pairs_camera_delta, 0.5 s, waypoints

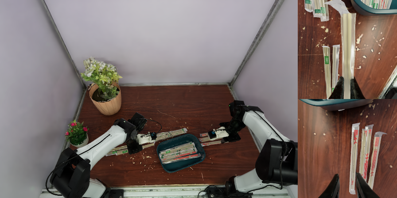R 393 217 848, -14 66 74, -21 -75 63, 24. L -63 257 821, 14 59 80, 28 75 -60, 9. Camera 896, -1 -62 -78

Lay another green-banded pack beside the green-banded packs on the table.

R: position x=-80 y=+20 z=-22 rotation rx=+0.4 ry=+1.0 rz=+2.3 grip=-1 | L: position x=-66 y=+6 z=+17 rotation rx=+0.2 ry=+0.6 rz=-1.3 grip=-9
